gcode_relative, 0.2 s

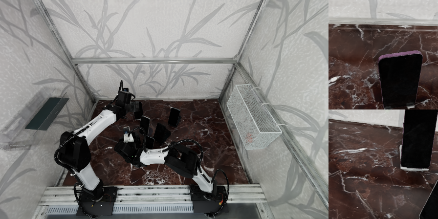R 304 154 139, 93 23 -30, 24 -97 1, 71. L 484 168 220, 77 3 -63, 4 -100 0, 93. Camera -123 -57 890, 64 -1 -76, -1 -100 0

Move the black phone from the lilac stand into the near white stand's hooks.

T1 G91 G1 X0.2 Y-0.4 Z-0.2 A0.0 B0.0 C0.0 S56.3
T2 G91 G1 X0.0 Y0.0 Z0.0 A0.0 B0.0 C0.0 S93.7
